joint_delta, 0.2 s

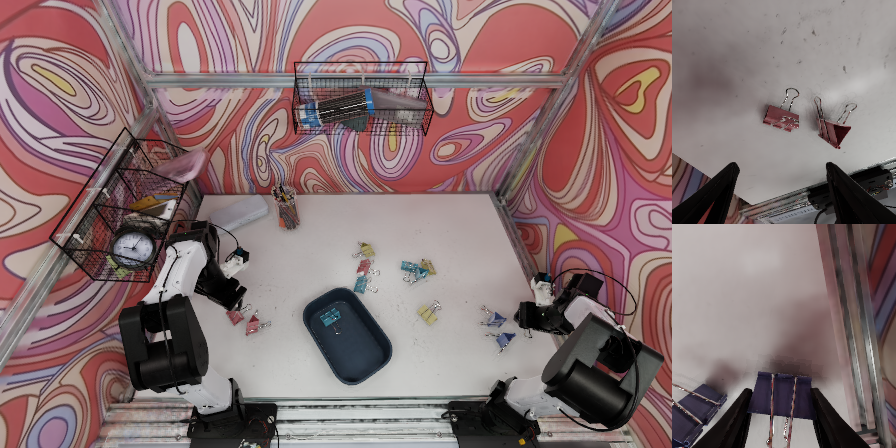R joints -41 82 41 -32 -10 -28, 228 -465 38, 34 -5 -94, -21 -98 -2, 51. L joints 12 91 69 -69 2 41, 262 354 102, -3 -4 -100, -47 -88 5, 78. Camera -124 63 884, 64 0 -77, -1 -100 0

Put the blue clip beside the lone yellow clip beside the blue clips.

R496522488527474498483 L500500500500500500499
